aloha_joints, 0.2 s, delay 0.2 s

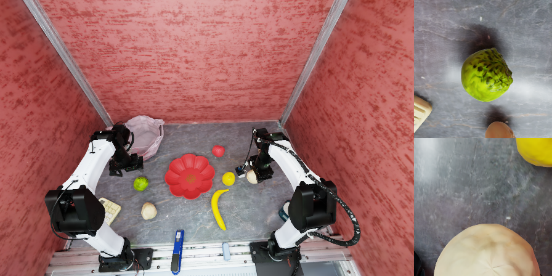R joints 6 97 82 -78 -4 -97, 285 -263 139, -6 5 -100, 97 22 -4, 58. L joints 0 101 91 -81 0 -12, 318 306 160, -2 0 -100, 21 -98 0, 89. Camera -62 -17 865, 62 -3 -78, -5 -100 0
[0.003, 1.754, 1.595, -1.416, 0.002, -0.210, 0.92, 0.099, 1.688, 1.425, -1.357, -0.069, -1.693, 0.61]

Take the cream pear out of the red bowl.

[0.003, 1.754, 1.595, -1.416, 0.002, -0.210, 0.93, 0.089, 1.696, 1.089, -0.982, -0.080, -1.779, 0.18]
